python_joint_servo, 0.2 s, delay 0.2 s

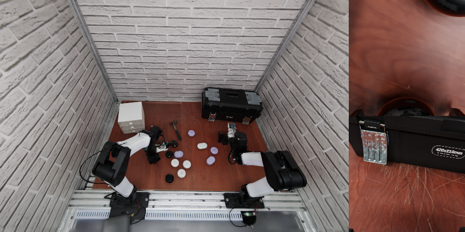R joints 5 87 22 42 2 -2, 385 -281 79, 91 4 -42, 7 -100 5, 88. L joints -22 92 51 -49 0 42, 235 207 18, -1 0 -100, -90 -44 1, 73. Camera -121 81 877, 63 -1 -78, 0 -100 2
right.servo_j([0.091, 1.518, 0.381, 0.724, 0.028, -0.031])
right.gripper.move(0.088)
left.servo_j([-0.378, 1.607, 0.893, -0.861, -0.008, 0.726])
left.gripper.move(0.073)

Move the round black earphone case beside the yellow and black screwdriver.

left.servo_j([-0.378, 1.608, 0.893, -0.860, -0.008, 0.726])
left.gripper.move(0.031)
